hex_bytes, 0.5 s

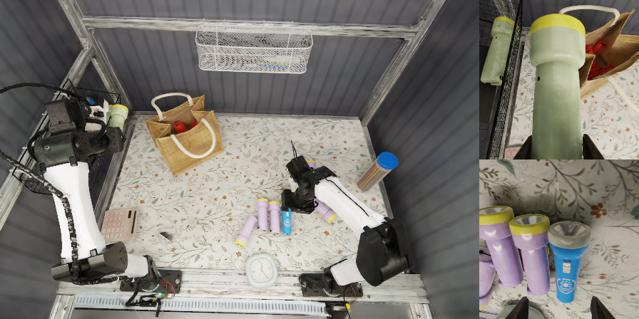R 186 872 329, -17 98 -1, 98 17 -5, 50. L -358 598 442, 3 74 67, 100 -6 2, 38. Camera 968, 0 85 53, 100 0 0

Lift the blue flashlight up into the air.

8107F37F98168087FC75C7E45597859A175295AFED
